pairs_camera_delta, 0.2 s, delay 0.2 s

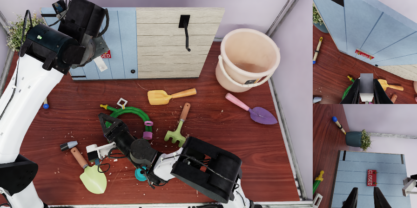R -171 47 768, -70 -67 27, 2 -39 -92, 23. L -186 -160 657, -12 -28 95, 89 -46 -2, 21. Camera 861, 5 -44 -90

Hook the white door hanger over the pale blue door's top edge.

R: position x=+0 y=+0 z=+0 grip=+1 | L: position x=+3 y=-77 z=-41 rotation rx=+19.1 ry=-10.0 rz=+21.2 grip=-21
